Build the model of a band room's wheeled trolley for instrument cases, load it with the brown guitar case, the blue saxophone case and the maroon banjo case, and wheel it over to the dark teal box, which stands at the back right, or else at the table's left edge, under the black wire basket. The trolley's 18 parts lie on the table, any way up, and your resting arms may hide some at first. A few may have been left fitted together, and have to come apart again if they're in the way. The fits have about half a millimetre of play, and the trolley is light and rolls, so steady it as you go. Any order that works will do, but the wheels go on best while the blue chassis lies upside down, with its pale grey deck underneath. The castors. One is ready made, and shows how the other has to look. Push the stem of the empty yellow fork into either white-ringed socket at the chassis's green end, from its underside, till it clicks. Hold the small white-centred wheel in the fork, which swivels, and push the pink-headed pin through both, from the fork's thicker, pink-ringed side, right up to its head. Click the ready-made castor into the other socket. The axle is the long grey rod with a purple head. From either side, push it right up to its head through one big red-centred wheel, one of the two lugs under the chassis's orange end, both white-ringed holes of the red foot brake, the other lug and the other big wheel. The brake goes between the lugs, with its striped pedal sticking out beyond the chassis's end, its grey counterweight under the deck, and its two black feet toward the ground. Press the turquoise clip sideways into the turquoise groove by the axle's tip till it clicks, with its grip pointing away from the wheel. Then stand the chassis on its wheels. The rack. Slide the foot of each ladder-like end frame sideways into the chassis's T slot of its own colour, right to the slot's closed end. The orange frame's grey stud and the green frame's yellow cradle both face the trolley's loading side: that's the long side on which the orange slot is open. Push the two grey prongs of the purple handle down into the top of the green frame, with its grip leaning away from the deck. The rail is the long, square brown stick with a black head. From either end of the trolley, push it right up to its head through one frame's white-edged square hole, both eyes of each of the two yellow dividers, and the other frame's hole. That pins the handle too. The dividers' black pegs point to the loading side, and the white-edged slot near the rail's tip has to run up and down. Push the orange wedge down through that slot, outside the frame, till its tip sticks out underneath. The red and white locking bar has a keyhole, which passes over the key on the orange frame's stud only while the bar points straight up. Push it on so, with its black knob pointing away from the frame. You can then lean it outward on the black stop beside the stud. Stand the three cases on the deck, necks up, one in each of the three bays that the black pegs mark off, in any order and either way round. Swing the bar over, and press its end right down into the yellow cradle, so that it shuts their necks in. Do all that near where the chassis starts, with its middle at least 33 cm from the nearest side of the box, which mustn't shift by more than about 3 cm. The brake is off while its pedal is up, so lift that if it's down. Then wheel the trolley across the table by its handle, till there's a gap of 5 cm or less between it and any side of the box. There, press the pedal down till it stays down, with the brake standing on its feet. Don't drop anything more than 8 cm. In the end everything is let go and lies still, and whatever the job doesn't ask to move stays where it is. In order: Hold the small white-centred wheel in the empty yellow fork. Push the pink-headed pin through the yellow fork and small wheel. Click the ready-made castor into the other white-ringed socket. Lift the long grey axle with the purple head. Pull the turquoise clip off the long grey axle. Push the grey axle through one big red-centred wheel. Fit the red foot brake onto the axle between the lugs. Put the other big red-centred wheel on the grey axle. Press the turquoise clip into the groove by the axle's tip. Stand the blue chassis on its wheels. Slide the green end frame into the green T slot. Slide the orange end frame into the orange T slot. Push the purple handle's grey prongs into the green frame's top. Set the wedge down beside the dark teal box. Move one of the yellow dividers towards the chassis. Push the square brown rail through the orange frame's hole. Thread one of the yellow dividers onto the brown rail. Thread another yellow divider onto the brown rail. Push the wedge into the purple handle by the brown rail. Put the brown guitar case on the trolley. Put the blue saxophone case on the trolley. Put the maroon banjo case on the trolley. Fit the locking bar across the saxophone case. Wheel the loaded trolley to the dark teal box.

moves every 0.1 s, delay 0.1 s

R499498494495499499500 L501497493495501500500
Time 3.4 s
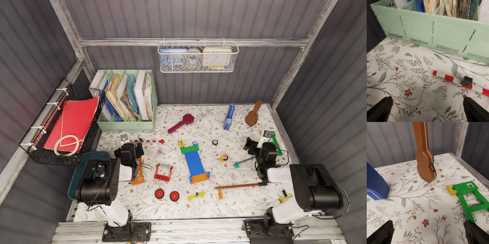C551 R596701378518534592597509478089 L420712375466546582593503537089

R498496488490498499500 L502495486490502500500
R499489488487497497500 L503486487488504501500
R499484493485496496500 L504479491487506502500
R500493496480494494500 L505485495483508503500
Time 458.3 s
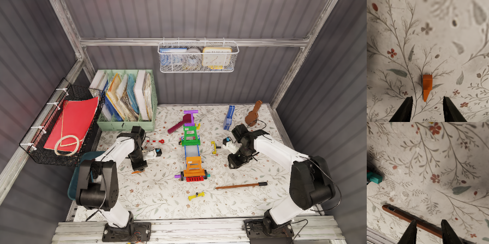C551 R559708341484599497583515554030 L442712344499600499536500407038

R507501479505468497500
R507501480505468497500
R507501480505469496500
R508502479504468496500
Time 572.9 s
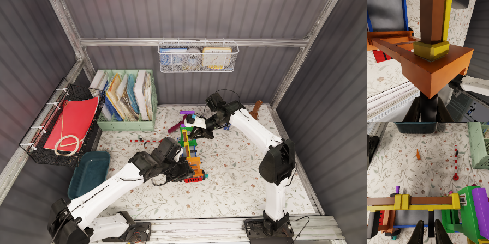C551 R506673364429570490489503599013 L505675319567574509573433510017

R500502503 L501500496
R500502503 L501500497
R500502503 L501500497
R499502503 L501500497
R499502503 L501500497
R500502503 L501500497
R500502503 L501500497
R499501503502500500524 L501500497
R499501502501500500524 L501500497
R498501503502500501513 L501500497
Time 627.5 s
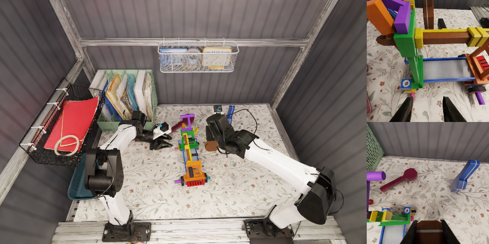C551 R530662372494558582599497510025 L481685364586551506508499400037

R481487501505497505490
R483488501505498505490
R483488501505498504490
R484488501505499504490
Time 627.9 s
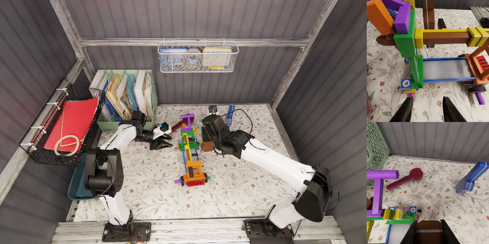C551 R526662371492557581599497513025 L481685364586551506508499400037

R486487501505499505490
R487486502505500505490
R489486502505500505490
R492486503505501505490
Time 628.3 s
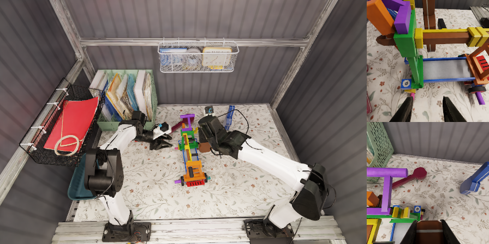C551 R522663371490558581599497515025 L481685364586551506508499400037

R495487502505501504490
R496486503505501504490
R496486503505501505490
R496486503505502505490
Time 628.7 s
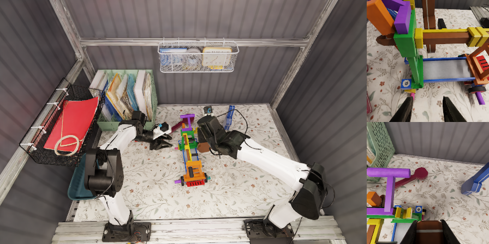C551 R522663371489557581599497515025 L481685364586551506508499400037

R497487502504502504490
R498490502503501503490
R500493501502501502490
R501497500
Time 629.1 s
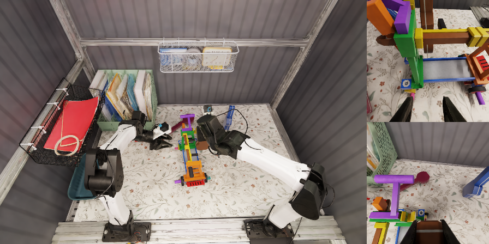C551 R520660372488554583599499515025 L481685364586551506508499400037

R502499500
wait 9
R500500498500501501490
R498501498500502502490
R492501497
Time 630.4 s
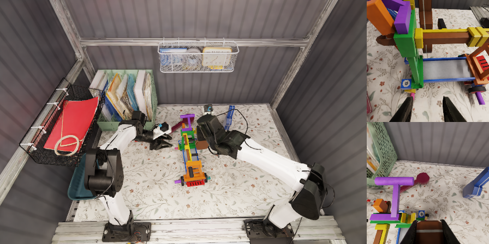C551 R520660372488554584599500514025 L481685364586551506508499400037

R486501496
R479502496
R476504498
R475509499
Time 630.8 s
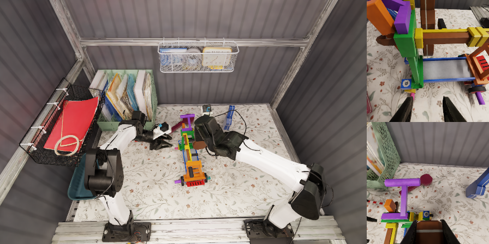C551 R516657370486551585599504513025 L481685364586551506508499400037

R478513499498501497490
R483512499498501497490
R486511500498501497490
R488510500498501497490
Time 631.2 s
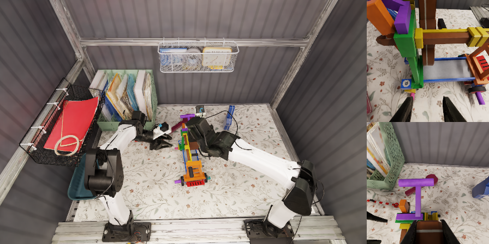C551 R510658370486552584599504513025 L481685364586551506508499400037

R487510500499500497490
R488511500498500497490
R489513500498500497490
R489514500498500497490
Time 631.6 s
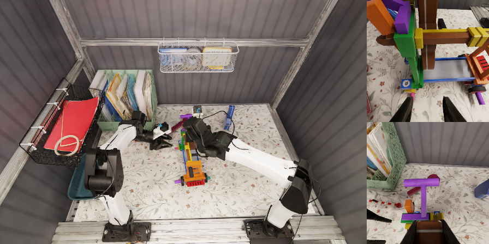C551 R507658370486552584599505514025 L481685364586551506508499400037

R490515499498500496490
R491514499498500496490
R493512500499500496490
R495510501499500497490
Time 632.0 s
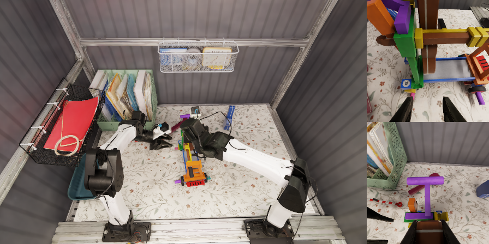C551 R506660369486552584599504514025 L481685364586551506508499400037

R496509501499500497490
R496509501499500497490
R496509501499500497490
R496509501499500497490
R497506500
R499502500
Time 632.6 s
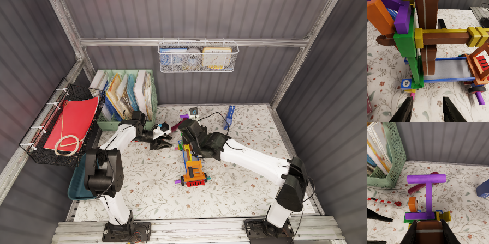C551 R505662369487553584599502514025 L481685364586551506508499400037

hold
hold
hold
hold
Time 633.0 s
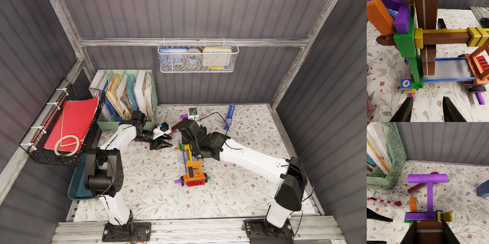C551 R505662369488553584599502514025 L481685364586551506508499400037

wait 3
R500501500
R499503500501501501490
R498506500
R498509499
R497510499
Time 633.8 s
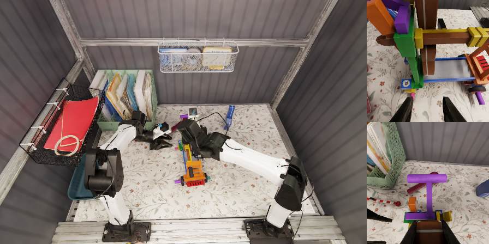C551 R505662369488553584599502513025 L481685364586551506508499400037

R498513499
R498513499
R499515499
R500516499499501500490
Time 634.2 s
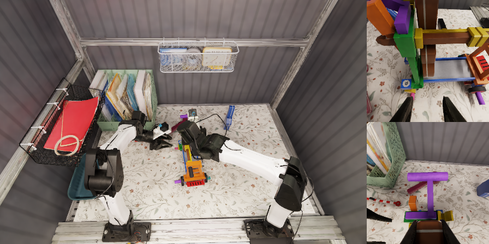C551 R504664369488553584599501513025 L481685364586551506508499400037

R499512499
R499509500
R499508500
R499508500
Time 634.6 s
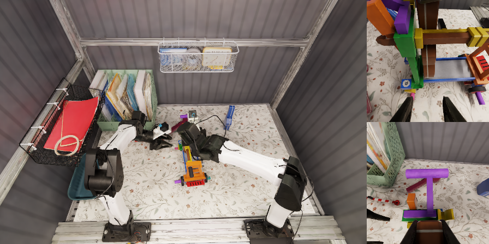C551 R505665369489553584599501513025 L481685364586551506508499400037

R499508500
R499508499
R499507499
R499505499
R499504500
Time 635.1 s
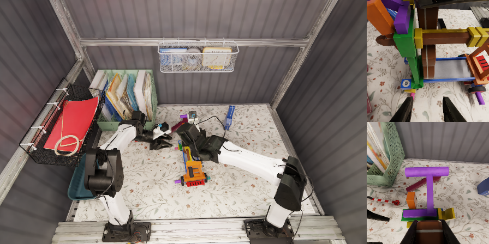C551 R504666369489553584599501512025 L481685364586551506508499400037

R500504500
R500504499
R500503499
R500504499
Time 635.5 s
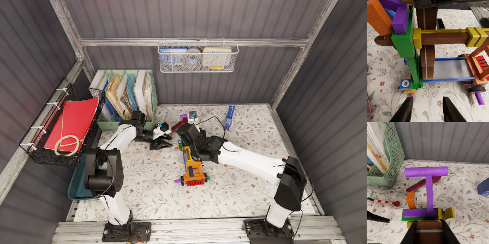C551 R504666369489552585599502512025 L481685364586551506508499400037

R500504499
R500503499
R500503499
R500503499
R500503499
R500503499498499499523
R500503499499499499523
R500503499499499499521
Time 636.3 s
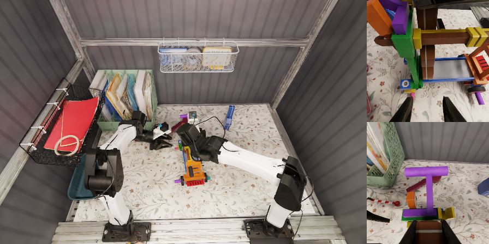C551 R504667369489553584599502512037 L481685364586551506508499400037

hold
R500494501
R501493501
R500494501
R504490496501501499500
R508486491500502498500
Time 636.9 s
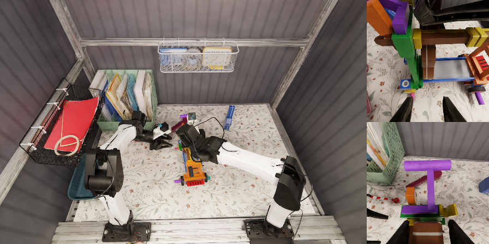C551 R504669368489554583599501513048 L481685364586551506508499400037

R508475484
R507462480502502501500
R511453479504503503500
R517451480505503504500
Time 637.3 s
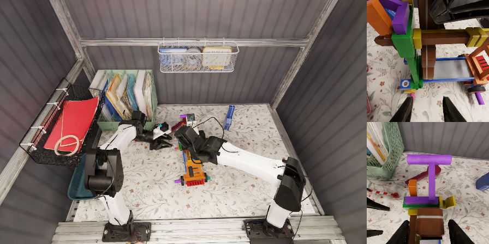C551 R504665363490557582599498514048 L481685364586551506508499400037

R528456483505504504500
R534462485504504505500
R540475493504504504500
R545489501503505503500
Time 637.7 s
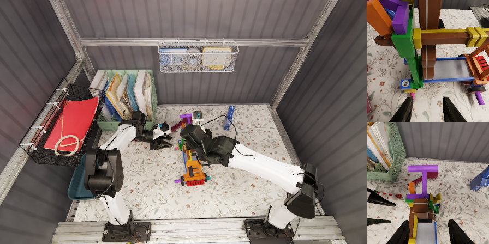C551 R511654358487554583599502513048 L481685364586551506508499400037

R541503515502504502500
R534507527502504503500
R520504525503501504500
R515503526504499504500
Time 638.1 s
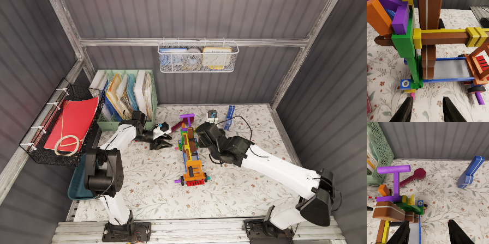C551 R525660364495555583600502505048 L481685364586551506508499400037

R514502527505499504500
R517503531505500504500
R513497525505500504500
R514498525505499503500
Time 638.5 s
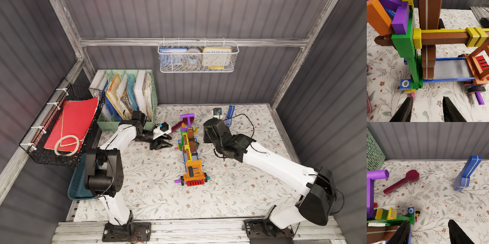C551 R531664371496555584600502503048 L481685364586551506508499400037

R516503526505499502500
R521510529504499501500
R516506524504499501500
R516506524504499501500
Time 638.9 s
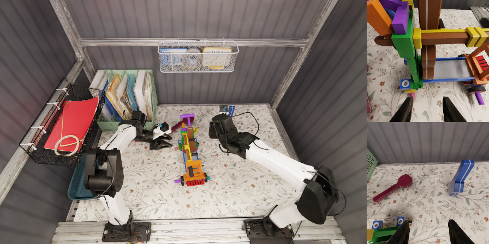C551 R539667379498553585600503500048 L481685364586551506508499400037

R517507524505499501500
R523512527505500500500
R519509522504500500500
R518508523504500500500
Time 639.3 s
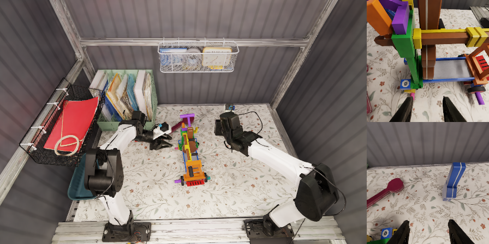C551 R548672387501552585600502497048 L481685364586551506508499400037

R518508525505500500500
R519510526505500500500
R521516530504501499500
R517515531503501499500
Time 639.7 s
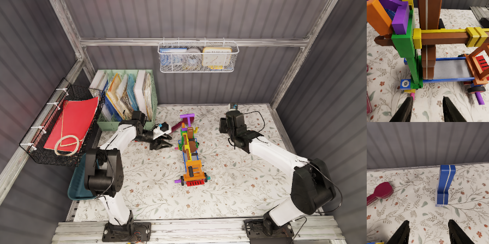C551 R554676392504551586600502495048 L481685364586551506508499400037

R509509525504500500500
R506505523504499500500
R504498523506499501500
R504496524507499501500
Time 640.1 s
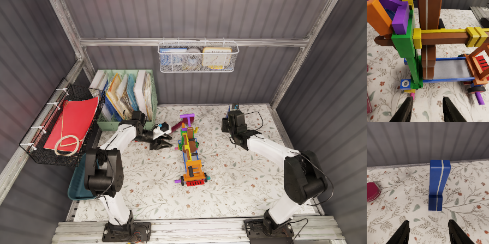C551 R559684398506553585600500492048 L481685364586551506508499400037

R504496523506500501500
R503494520506500501500
R502492517506500501500
R503492515505500501500
